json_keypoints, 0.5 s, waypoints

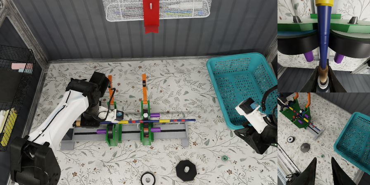R 260 -279 248, 49 44 -75, 67 -75 0, 36. L 342 235 136, 4 21 -98, -100 -2 -5, 21. Camera -16 -7 924, 53 7 -85, 2 -100 -7
{"right": {"points": [200.9, -331.8, 338.1, 241.5, -258.1, 248.1, 278.8, -299.7, 248.1]}, "left": {"points": [336.9, 209.7, 253.5, 321.3, 234.9, 135.4, 362.5, 235.6, 137.3]}}

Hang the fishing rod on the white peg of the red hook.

{"right": {"points": [200.9, -331.8, 338.1, 241.4, -257.9, 248.1, 278.9, -299.8, 248.1]}, "left": {"points": [336.1, 207.8, 254.4, 330.5, 229.4, 136.1, 350.4, 229.8, 136.9]}}
